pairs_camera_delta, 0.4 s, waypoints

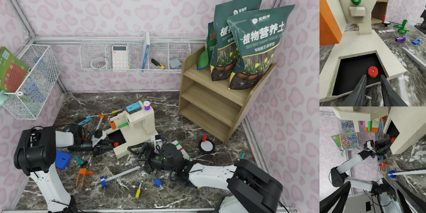R -107 202 759, -92 -12 38, 19 71 68, 94. L -249 198 938, 91 6 40, 23 72 -65, 29. Camera 879, -1 -64 -77

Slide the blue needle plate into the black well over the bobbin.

R: position x=+0 y=+0 z=+0 | L: position x=-86 y=+8 z=-79 rotation rx=-14.7 ry=-23.8 rz=+4.0
